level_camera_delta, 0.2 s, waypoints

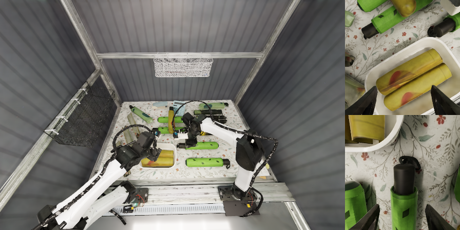R 93 711 339, -21 98 -5, -1 5 100, 62. L -117 631 265, 22 84 50, 86 8 -51, 70. Camera 795, -1 77 63, 100 1 0

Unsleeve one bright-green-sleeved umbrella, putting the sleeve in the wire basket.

R487496506505502498501 L513489497500507498501
